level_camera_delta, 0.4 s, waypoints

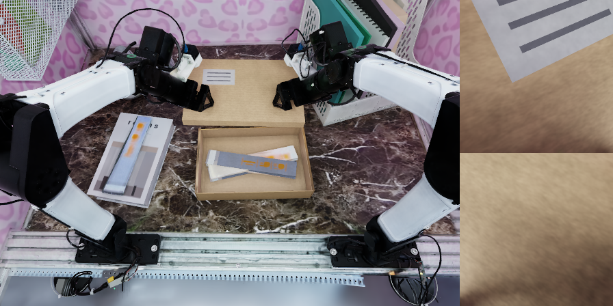R 137 579 483, -40 85 36, 88 23 42, 89. L -115 571 486, 43 82 37, 85 -23 -47, 89. Camera 713, -4 87 49, 100 4 0

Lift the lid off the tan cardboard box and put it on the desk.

R484507559500500503500 L500514549494496498500
